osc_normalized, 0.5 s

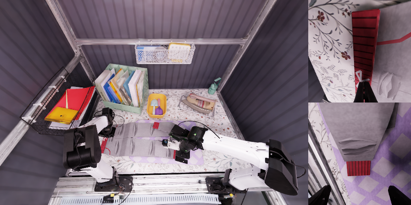R 153 -62 96, 3 12 -99, 98 -22 0, 87. L 271 420 35, -1 36 -93, -4 -93 -35, 0. Camera -44 80 798, 63 1 -78, 1 -100 0

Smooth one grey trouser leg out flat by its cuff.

[0.001, 0.002, 0.000, -0.003, 0.005, 0.004, -1.00, -0.003, 0.001, -0.072, 0.000, 0.000, 0.000, 1.00]
